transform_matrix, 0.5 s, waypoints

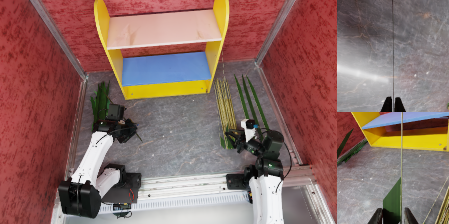R 189 -207 156, 67 69 -28, 61 -72 -32, 21. L 207 240 115, 31 -28 -91, 55 -73 41, 2. Camera -150 47 968, 48 3 -88, 1 -100 -2
right matrix: 0.426 0.612 0.667 0.189 -0.039 -0.724 0.689 -0.207 0.904 -0.319 -0.285 0.156; gripper: 0.021
left matrix: 0.777 0.547 0.312 0.207 0.625 -0.728 -0.281 0.240 0.074 0.413 -0.908 0.115; gripper: 0.002

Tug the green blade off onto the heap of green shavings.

right matrix: 0.578 0.235 0.782 0.208 -0.078 -0.937 0.339 -0.269 0.813 -0.257 -0.523 0.124; gripper: 0.000
left matrix: 0.954 0.279 0.109 0.234 0.299 -0.915 -0.270 0.351 0.025 0.290 -0.957 0.103; gripper: 0.000
